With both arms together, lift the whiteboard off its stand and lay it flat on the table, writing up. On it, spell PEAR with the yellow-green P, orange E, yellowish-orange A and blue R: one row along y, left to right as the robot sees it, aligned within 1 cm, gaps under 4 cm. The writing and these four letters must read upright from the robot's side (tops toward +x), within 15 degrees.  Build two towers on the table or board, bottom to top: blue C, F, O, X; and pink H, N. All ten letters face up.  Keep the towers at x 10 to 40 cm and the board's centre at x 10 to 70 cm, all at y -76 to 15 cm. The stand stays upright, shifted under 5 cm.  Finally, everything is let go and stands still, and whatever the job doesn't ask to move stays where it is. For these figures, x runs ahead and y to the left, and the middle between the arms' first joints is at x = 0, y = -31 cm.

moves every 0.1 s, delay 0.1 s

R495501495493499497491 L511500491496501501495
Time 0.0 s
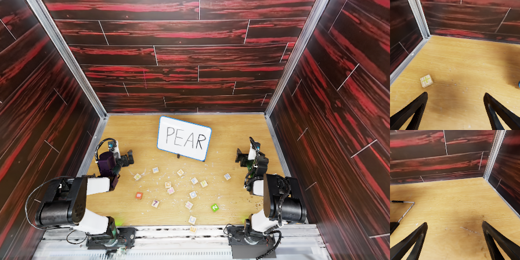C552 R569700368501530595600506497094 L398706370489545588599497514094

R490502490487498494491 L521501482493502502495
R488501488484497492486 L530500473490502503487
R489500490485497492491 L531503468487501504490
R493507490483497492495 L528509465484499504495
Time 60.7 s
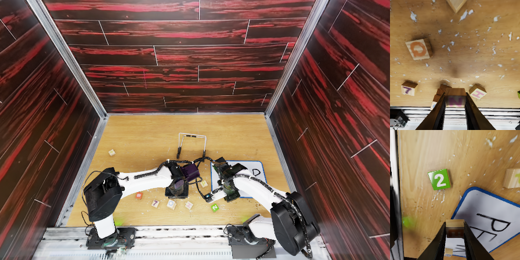C552 R539716314501600500468501595029 L478716312497600499600502493029

R533498514500512500490 L515494492500516499490
R534498516500513500490 L515494492500516499490
R531498516500512500490 L514494494500515499490
R530503518501512500490 L515494493500516499490
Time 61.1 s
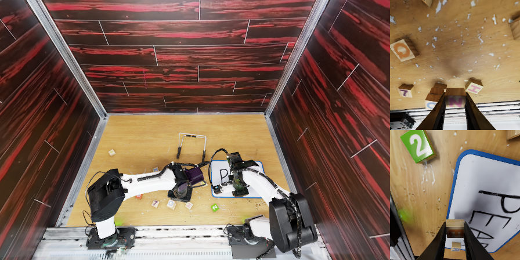C552 R549716318502600498484502599029 L482716309497600499598502479029

R528506521503512500490 L515494492500517499490
R524506519503510500490 L514494493500515499490
R514511515504505500490 L515494492500516499490
R505514511504500500490 L516494492500517499490
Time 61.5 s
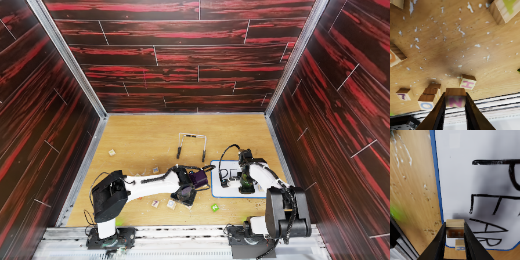C552 R558720321502600497501503600029 L486715306497600499592502462029

R502513508503498500490 L514494493500514499490
R502509504 L512499495500512499490
R501503504 L508503496500509499490
R501500503 L508506497500508499490
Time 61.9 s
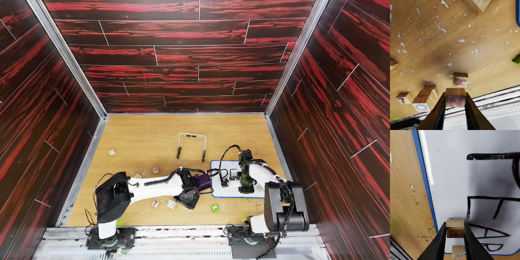C552 R558723323502600498500502600029 L488716304496600499587503450029

L509504498500506498490
L507504500500503498490
L506505500
L505507500
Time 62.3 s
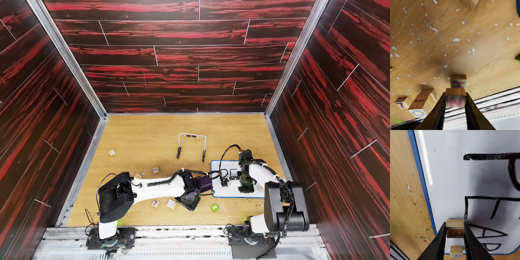C552 R558723324502600499500501600029 L489718303497600499584502446029

L504509500
L503509499
L503506500
L503503500
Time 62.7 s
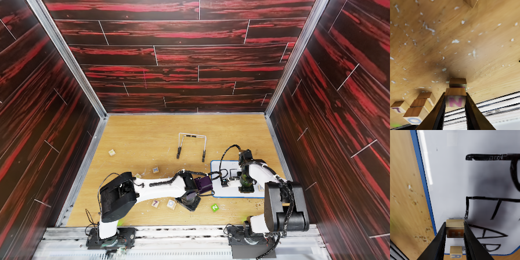C552 R558723323502600499498501600029 L489721303497600499584503446029

L503501500
L503500500
L502500499
L502500499
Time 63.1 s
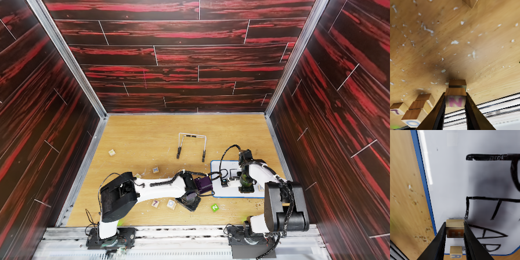C552 R558723323502600499498501600029 L490721304497600499584502446029

hold
hold
hold
hold
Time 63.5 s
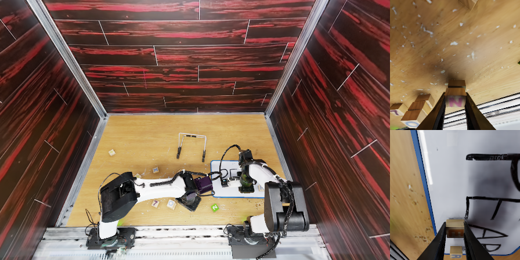C552 R559723323502600499498501600029 L490721304498600500584502446029

hold
R500499500500500500516 L501500499500500499520
R500499500500500500516 L501499499500500499520
R500499500500500500513 L500499499500500499515
L501498500
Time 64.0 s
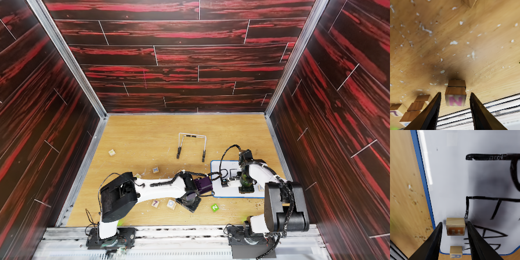C552 R559723323502600499498501600043 L490721303498600500584502446047

L501498500
L501497500
R500490500 L501484501
R500480500 L501470501
R495475501500503500500 L491465511500504500500
R490474504501507500500 L483462521500508498500
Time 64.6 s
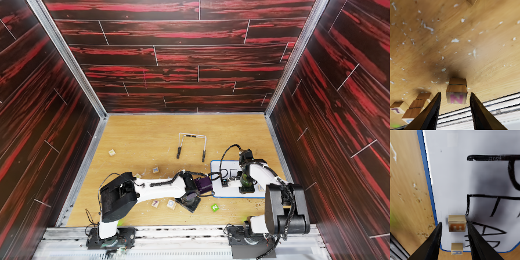C552 R559719324501600500499500600044 L490718303497600499584502445047

R489482501499507500500 L480470521500508499500
R485490499498510500500 L474482526500510500500
R483495500498513500500 L471491527500513500500
R480496503499515500500 L466496530500516500500
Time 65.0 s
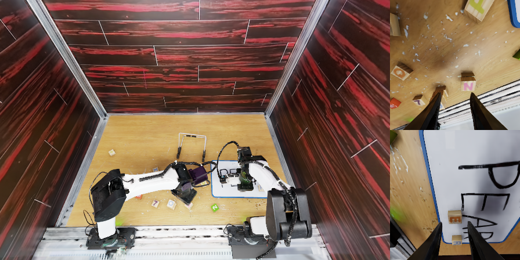C552 R555716324501600500504500600044 L484713310498600499580501440047

R485497504500513500500 L473496524500513500500
R485498505500514500500 L476495525501514499500
R483500505499515500500 L476495526502516498500
R479500506499516500500 L470496530502517498500
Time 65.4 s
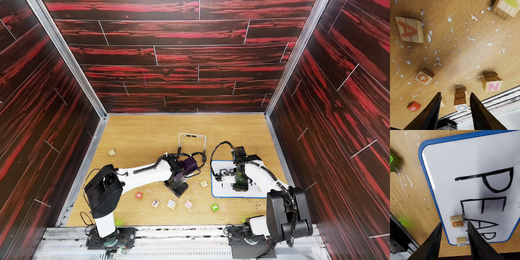C552 R550715324501600500516500599044 L474713319497600497572501431047

R483500506500514500500 L476495526502513498500
R484499506500514500500 L478495527502514498500
R482499507500515500500 L477496528502516498500
R479499508500516500500 L471497532502517498500
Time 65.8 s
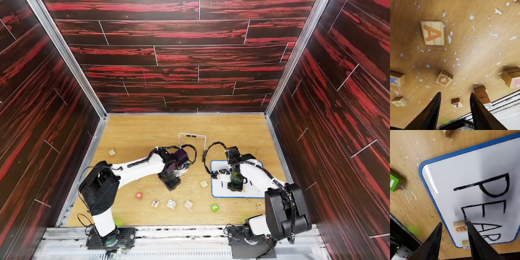C552 R545715324501600499528500596044 L466714327497600497564500423047

R483500507500514500500 L475497527502514498500
R483500507500514500500 L476497526502515499500
R481500507500515500500 L475497527502516499500
R478500508501516500500 L471498532502517499500
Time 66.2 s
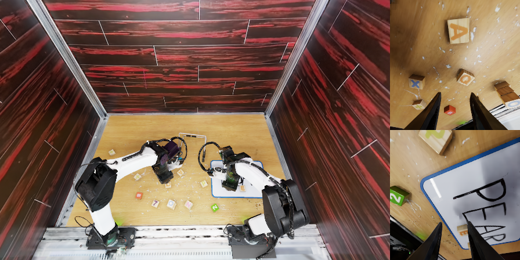C552 R541715325502600499537501593044 L458714334498600497556499417047

R482500507501513500500 L476498528502513499500
R481500507501515500500 L477499530502514499500
R479500509501516500500 L478500532502516500500
R476500509501516500500 L476502535502517500500
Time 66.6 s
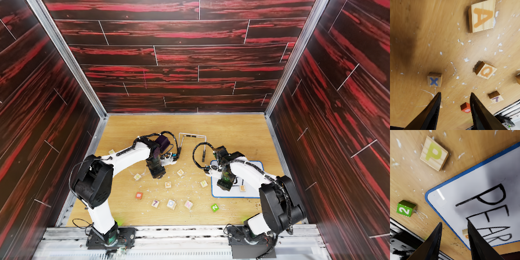C552 R535715325502600499549500587044 L449714343498600498545499411047

R472500509501519500500 L480509528501513500500
R469500509501522500500 L488515518501510500500
R466501510501525500500 L496512511501507500500
R466501509501526500500 L498508508501504500500
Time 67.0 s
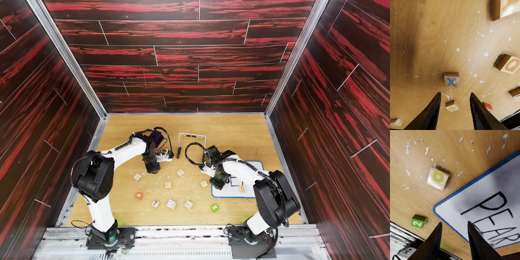C552 R527715327502600499561500579044 L444717349498600498538499407047

R466501509501527500500 L498505504
R467501508501526500500 L498504503
R475501507501521500500 L497504502
R479502506500518500500 L497504501
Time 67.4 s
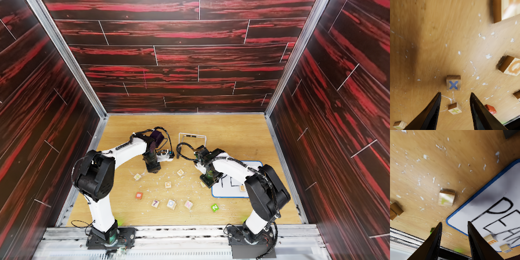C552 R517715328501600499578499563044 L444717350499600499535500406047

R481502505500516500500 L497503502
R480503506500514500500 L498502502
R481503505500513500500 L498501501
R486503504500510500500
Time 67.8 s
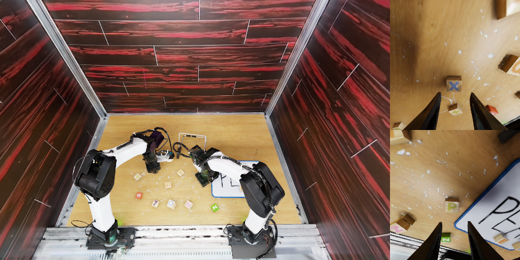C552 R512715329501600499585499552044 L443718350498600498535499406047

R490505503500506500500
R493508503500504500500
R494511503
R494513503
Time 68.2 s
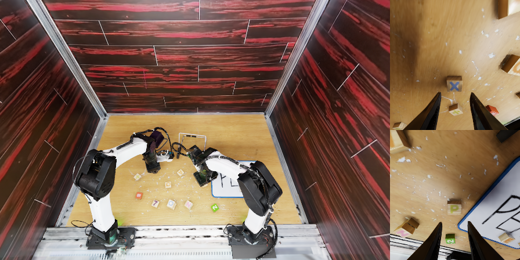C552 R512715329502600499588499548044 L443718350498600499535499406047

R494513503
R494511502
R495510501
R495508501
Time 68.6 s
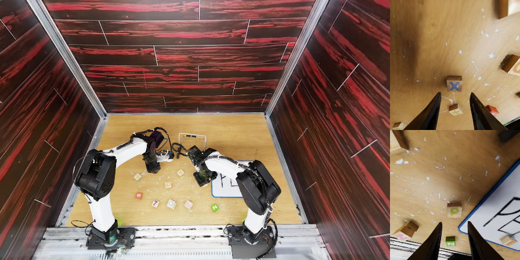C552 R511717330501600499588499547044 L443718350498600499535499406047

R495508501
R496508500
R496507500
R498504500
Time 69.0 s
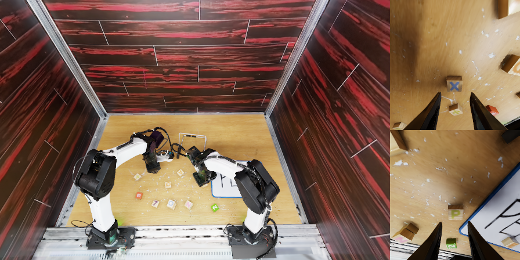C552 R510718330502600499588499547044 L443718350498600499535499406047

R499501501
hold
hold
hold
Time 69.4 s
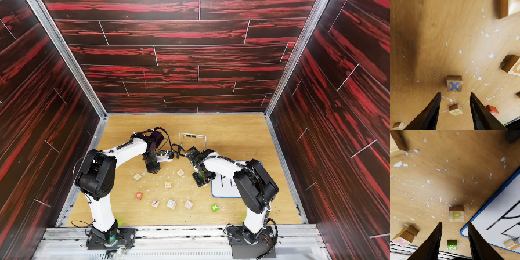C552 R510719330501600499588499547044 L443718350498600499535499406047

R501507500 L500506501
R502514500 L500513502500501500500
R502518500 L500518501
R501518501 L499522500
R499512504 L500519499
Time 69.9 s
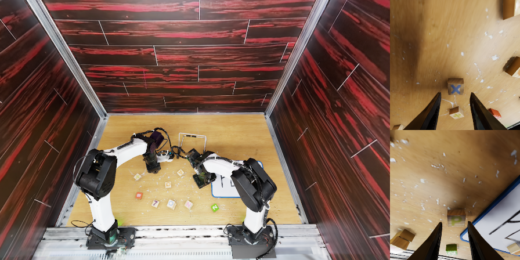C552 R511724329502600498588499547044 L443721350499600499535500406047

R499508504 L500515500
R499504504 L500509501500501500496
R500502503 L500507500
R500501502 L499506499499501500494
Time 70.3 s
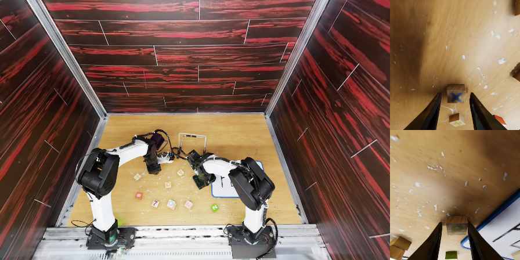C552 R510725330502600499588499547044 L443724351499600500534500406045

L499506498
R501500501500500500495 L499506498
R501500501500499500495 L499506497
R501500500500499500494 L500505497498501501495
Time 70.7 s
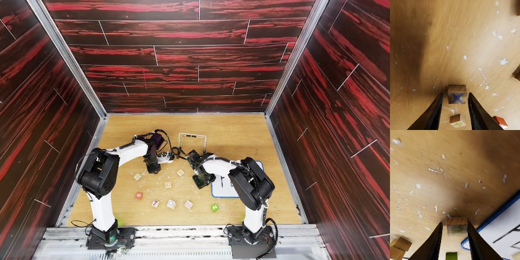C552 R510726330501600499588499547040 L443724351499600500534500406041

L500504498499501500495
L500501499499500500494
hold
R500500500500500500477 L501499500500500500479
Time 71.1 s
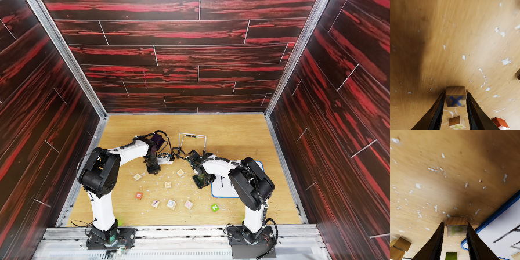C552 R510726330501600499588499547037 L443725350498600499534500406035

R500500500500500500477 L501499500500500500480
R500500500500500500486 L501499500500500500486
R500500500500500500486 L501499500500500500486
R500491500500500500486 L501487500500500500486
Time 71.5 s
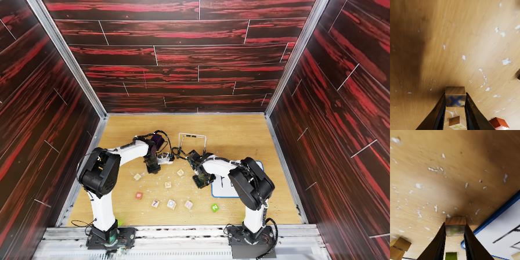C552 R510726330501600499588499547029 L443725350498600499534500406029

R500483500 L501474500
R505473499500502500490 L508465489500505500490
R509463500501504500490 L515458479502511499490
R518465500502508501490 L520463466502516499490
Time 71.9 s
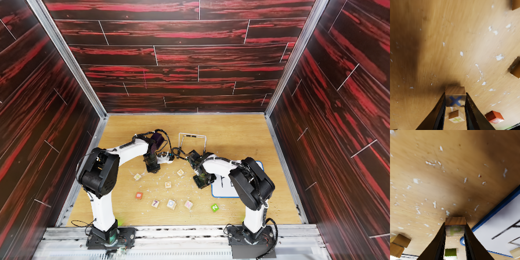C552 R512723329503600497589499546029 L444720348498600497531498405029

R526471498502512502490 L523471460502519499490
R529482495501513501490 L518483460500517500490
R533490490500514500490 L515489460499517500490
R533492490500514500490 L517489461500517500490
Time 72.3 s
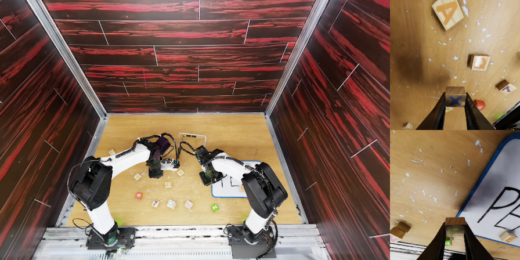C552 R521717329502600499593499536029 L451714336498600498512498401029

R530492492501513500490 L517487464501516499490
R530491494501514500490 L519486464502516498490
R531493493501514500490 L518487463502516498490
R530494493501513500490 L516488464501515499490
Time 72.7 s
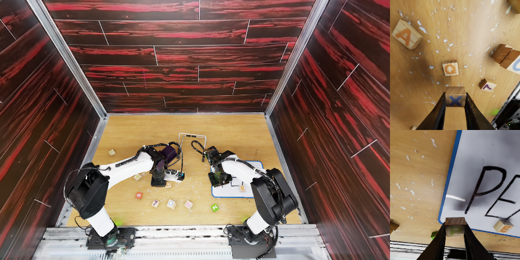C552 R531717326502600498597499523029 L458712324498600498494498400029

R531495492501513500490 L518488463501516499490
R530496493502513501490 L517489464501516499490
R529497493502513500490 L516489464501516499490
R521502496502509501490 L513492468501514499490
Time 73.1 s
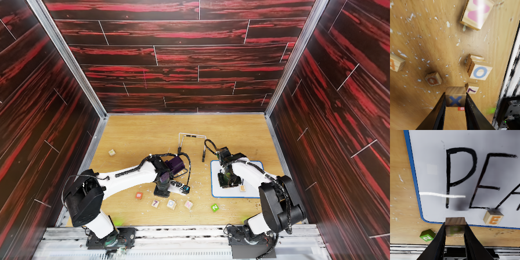C552 R542717323502600497600498508029 L465711313497600499476498403029

R511505499502506501490 L510494474501511499490
R506507501503504501490 L507496479501509499490
R503505503503502501490 L506496483501507499490
R502503504503502501490 L504495488501505498490
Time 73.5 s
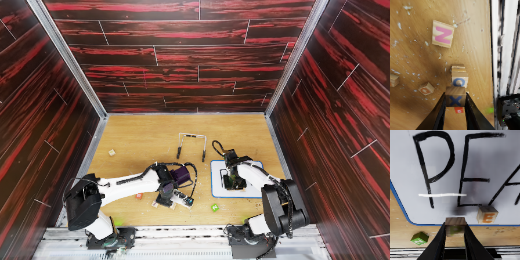C552 R546720322502600496600498503029 L468711305497600499465498406029

R501502505503501501490 L502498493501503498490
R500504503 L500501496
R499504502 L501503498
R499505502 L502504499502501497490
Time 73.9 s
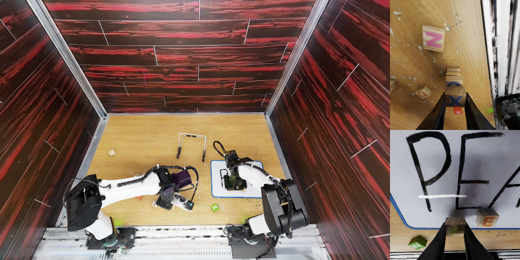C552 R546722322501600498600499502029 L468712304496600498463497407029

R499505503 L504505499502501497490
R499505502 L503504499502501497490
R499502502 L504501499502501497490
R499500502 L503500500
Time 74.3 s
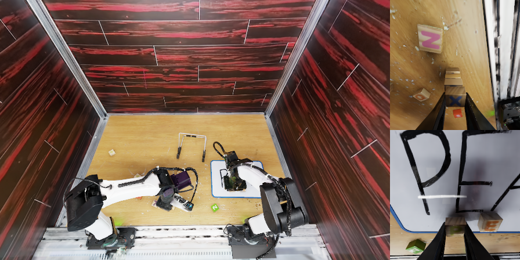C552 R546723322501600498600499502029 L468714303497600499463497407029

R499499502 L503498500
R499499502 L502498500
L502498499
L502498499
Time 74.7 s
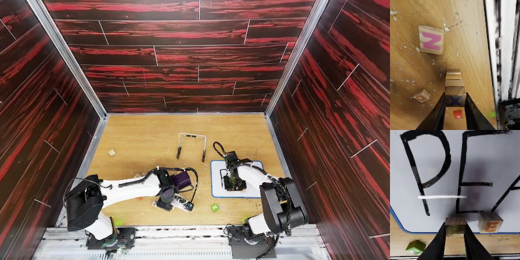C552 R546723323501600499600499502029 L468714304497600499463498407029

L501498499
L501498500
L501498500
L501498500
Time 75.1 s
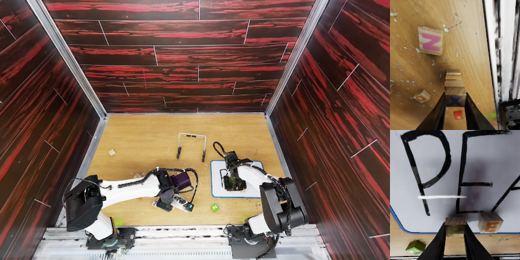C552 R546723323501600499600499502029 L468714303498600500462499407029

L501498500
hold
hold
hold
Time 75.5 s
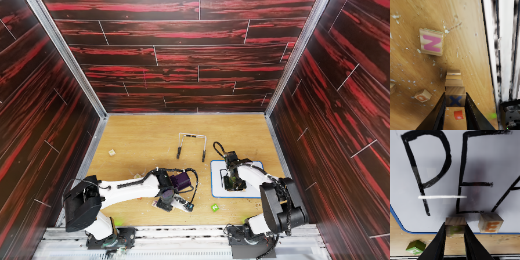C552 R546723323501600499600499502029 L469714303499600500462500408029

hold
R500499501501501500516 L500500500500499500520
R500499501500501500516 L500499500500499500520
R500499501500500500512 L500500500500500500515
hold
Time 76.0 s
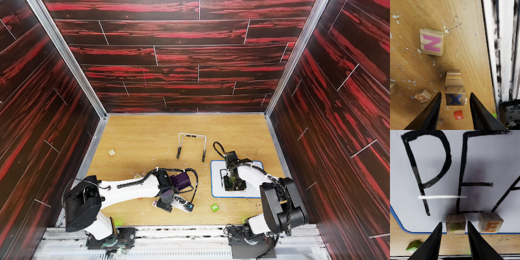C552 R546723323501600499600499502043 L469714303499600500462500408047

hold
L500500500
R500487501 L500495500
R500476500 L500491500
R487472503500505500500 L500486500
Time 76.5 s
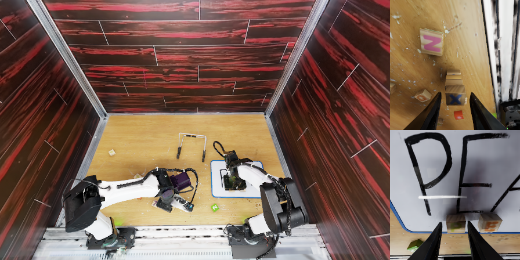C552 R546721324501600499600499502044 L468713303499600500462500408047

R475472504500510500500 L500481501
R474481501498511499500 L502482502
R471491501497515499500 L501481501
R470500501495519498500 L499482500
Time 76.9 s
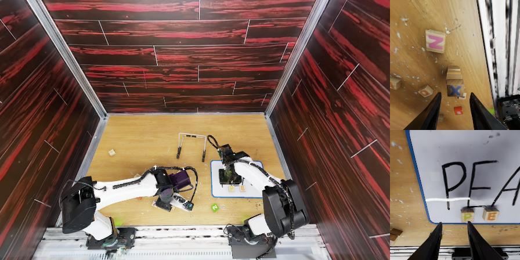C552 R538713328499600503600501497044 L469709303499600500462500408047

R465503503496520498500 L498480499
R461502507498521499500 L493482497
R461501509499522499500 L488485494
R462501510499522499500 L484488492
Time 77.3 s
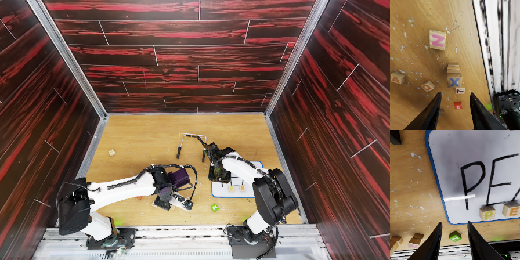C552 R526713330500600501598500482044 L468705303500600501462501407047

R462502510498522499500 L481491490
R462503509498522498500 L479495489498500503500
R462503508498522498500 L480496489498500504500
R462503507498522498500 L482498491498500503500
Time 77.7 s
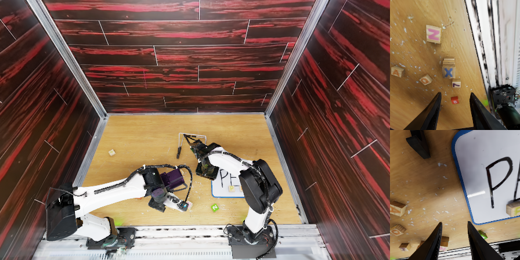C552 R509713336499600501593502463044 L463701300501600501462502407047

R463503506498522497500 L483499492498500503500
R465504506498521497500 L484500492498500503500
R465504506497521497500 L489500494
R466505506497521496500 L493501496
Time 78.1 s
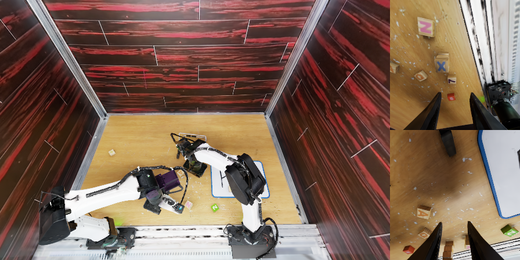C552 R495713340498600501585503447044 L459700298500600501462501407047

R466505506497521496500 L495501498
R480506500497515496500 L496502498
R485507498497514496500 L496502498
R489507498497513495500 L496502498
